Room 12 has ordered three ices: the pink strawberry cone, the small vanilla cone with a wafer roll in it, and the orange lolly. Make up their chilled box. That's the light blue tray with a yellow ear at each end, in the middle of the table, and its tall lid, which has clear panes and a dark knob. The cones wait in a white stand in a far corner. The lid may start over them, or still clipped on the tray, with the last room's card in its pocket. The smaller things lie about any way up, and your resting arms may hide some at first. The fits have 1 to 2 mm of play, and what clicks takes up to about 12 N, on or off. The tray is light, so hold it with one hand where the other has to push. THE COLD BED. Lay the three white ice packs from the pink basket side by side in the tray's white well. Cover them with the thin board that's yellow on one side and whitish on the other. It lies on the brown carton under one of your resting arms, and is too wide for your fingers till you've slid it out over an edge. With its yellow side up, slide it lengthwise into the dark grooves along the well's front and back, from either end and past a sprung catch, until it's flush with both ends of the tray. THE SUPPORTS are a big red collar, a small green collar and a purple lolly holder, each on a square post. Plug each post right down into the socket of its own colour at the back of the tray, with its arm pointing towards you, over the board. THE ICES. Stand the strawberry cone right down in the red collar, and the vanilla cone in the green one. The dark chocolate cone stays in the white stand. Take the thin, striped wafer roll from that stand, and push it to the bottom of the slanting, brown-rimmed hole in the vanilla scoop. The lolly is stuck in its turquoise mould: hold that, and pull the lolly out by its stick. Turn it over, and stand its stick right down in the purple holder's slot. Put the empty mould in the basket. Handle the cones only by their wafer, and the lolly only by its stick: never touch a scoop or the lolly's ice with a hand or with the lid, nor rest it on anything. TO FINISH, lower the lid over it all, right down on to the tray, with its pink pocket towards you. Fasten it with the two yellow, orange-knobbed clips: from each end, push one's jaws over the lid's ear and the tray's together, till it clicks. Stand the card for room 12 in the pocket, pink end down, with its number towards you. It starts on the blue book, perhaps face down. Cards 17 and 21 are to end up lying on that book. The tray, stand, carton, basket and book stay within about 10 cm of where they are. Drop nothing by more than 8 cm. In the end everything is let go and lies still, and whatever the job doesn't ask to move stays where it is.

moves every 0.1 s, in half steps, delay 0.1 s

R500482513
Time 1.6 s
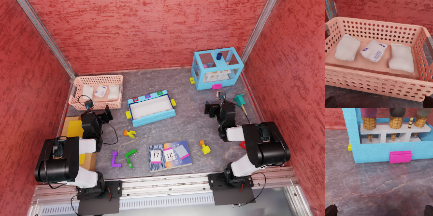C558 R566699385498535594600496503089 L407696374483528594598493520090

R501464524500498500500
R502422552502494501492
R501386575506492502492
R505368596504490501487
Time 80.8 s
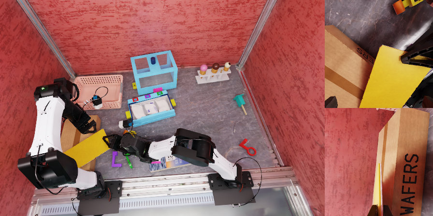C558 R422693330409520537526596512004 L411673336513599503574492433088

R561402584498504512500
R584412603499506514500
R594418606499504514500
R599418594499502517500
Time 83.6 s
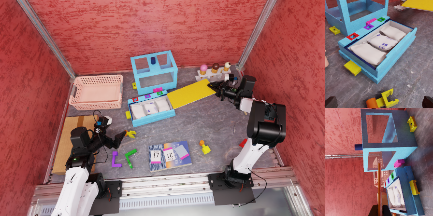C558 R556683399419518555517598491003 L441687341556535575581493442088

R540532555532490505500 L505444522534506496500
R507526559533490503500 L499454517526502500500
R485516557533492501500 L497466513519500502500
R478486547533492501500 L496474512514500501500
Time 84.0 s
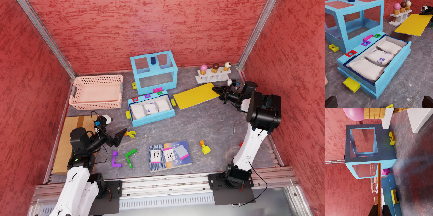C558 R564703407418515555512599491003 L443682342561525576579497438088

R476464542532494498500 L496478512512498502500
R487448533530496498500 L494480511512498502500
R494442523527498498500 L497484507509498502500
R496444517523498500500 L496488505506498502500
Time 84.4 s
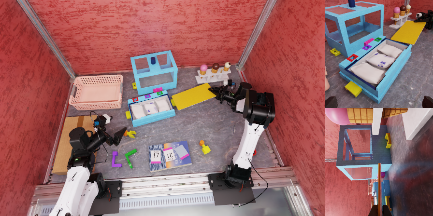C558 R562705411417513555513599496003 L443680343561521577579499438088

R496448515520496501500 L498494503
R496450515520496501500 L498498503
R497452513520496501500 L498498503
R497456510518496499500
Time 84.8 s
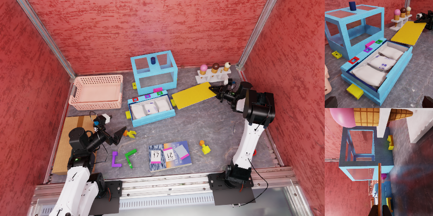C558 R562702412417512555513599498003 L442680344560521577579500438088

R495466503516496500500
R494474501513496500500
R494480501511498499500
R499486502508498499500
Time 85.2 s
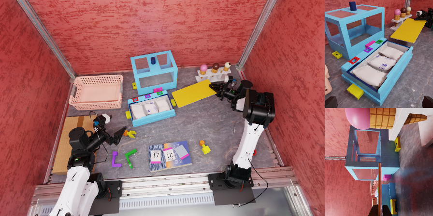C558 R561699412416509554512599503003 L442680344560521577579500438088

R502492501
R502496501
hold
hold
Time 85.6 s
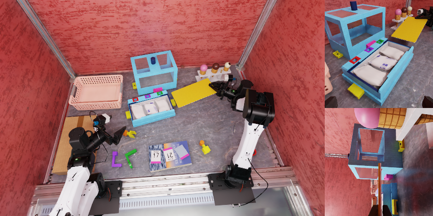C558 R561698412416507554512599506003 L442680344560521577579500439088

hold
hold
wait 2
R497502498498502499500 L504484508499502502500
R492502494498504499500 L505466517496502505500
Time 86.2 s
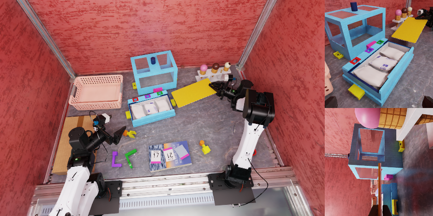C558 R561698412416507554512599506003 L442679344560521577579500439088

R489504491 L505434535495504509500
R486504486497506500500 L508418545492506514500
R482500483498506499500 L508414555486508517495
R481494485500506500500 L509420556481508521495
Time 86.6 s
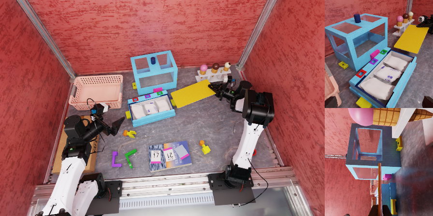C558 R559701411417509555512599503003 L443662353560523576578505437087

R484486488503506500500 L508430560474512526490
R485480490506508499500 L510440562470514528490
R491476493506506499500 L508470567466524537490
R494476495507504498500 L509504569459532544490
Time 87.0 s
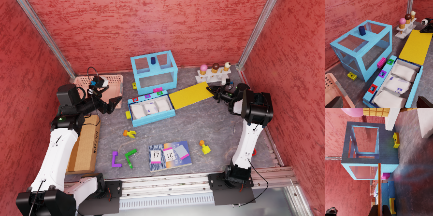C558 R557702410418509556512599501003 L443646366561535572574509433075

R497476498506504499500 L504580549455538543490
R498478496504504498500 L500636523453540542490
R498480496 L498672486457540535490
R497480495 L499666476466538527490
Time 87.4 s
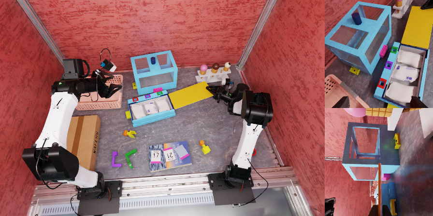C558 R557701410418509557512599502003 L443657379561561551558509419059

R498484496 L500652472477534520491
R497494498 L501650470482532516495
L499654469483528512500
R500506500 L498652473487526510500
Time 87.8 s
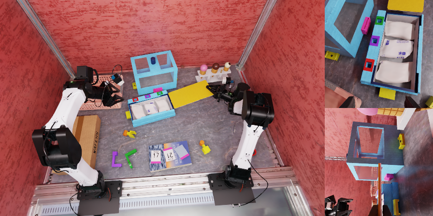C558 R557698409419509558513599503003 L443679376561572534545504411051

L496644476489524507500
L495636478492522507500
L499620479495520503500
L506610477495518503500
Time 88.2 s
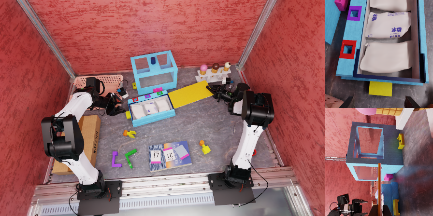C558 R557698409419509558513599503003 L442698374561575524536500407051

L518582481497514500500
L528562484497510500500
R494502498 L534544486498506499500
R487502494 L537536486497504498500
